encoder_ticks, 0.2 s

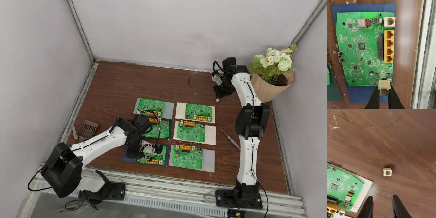R joints 5 139 133 -70 0 -18, 514 -255 82, 17 3 -98, 40 -92 4, 28. L joints -39 77 49 -57 8 57, 161 146 69, -4 -17 -99, -99 10 2, 15. Camera -149 36 959, 54 2 -84, 5 -100 2
2104,3625,3556,1249,2051,1840,28,1606,2928,2602,1402,2144,2697,15

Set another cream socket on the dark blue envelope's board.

2091,3657,3577,1258,2031,1861,28,1587,2904,2570,1439,2138,2666,11
